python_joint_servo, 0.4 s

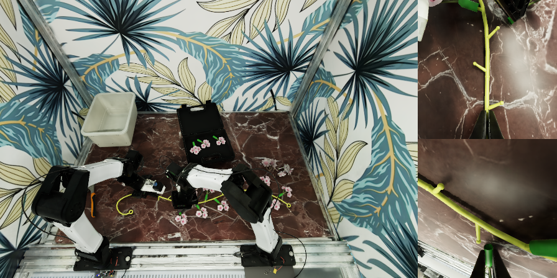R joints 53 115 75 -47 -23 42, 172 32 19, -29 28 -92, 15 -93 -33, 9. L joints -14 101 52 -41 35 93, 241 146 14, -16 -55 -82, -96 29 -1, 4. Camera -99 -74 880, 60 -2 -80, -2 -100 1
right.servo_j([0.917, 2.002, 1.308, -0.814, -0.395, 0.729])
right.gripper.move(0.009)
left.servo_j([-0.244, 1.763, 0.904, -0.722, 0.603, 1.632])
left.gripper.move(0.004)

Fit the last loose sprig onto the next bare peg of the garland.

right.servo_j([0.907, 2.000, 1.328, -0.816, -0.414, 0.718])
right.gripper.move(0.003)
left.servo_j([-0.247, 1.773, 0.896, -0.734, 0.548, 1.626])
left.gripper.move(0.000)
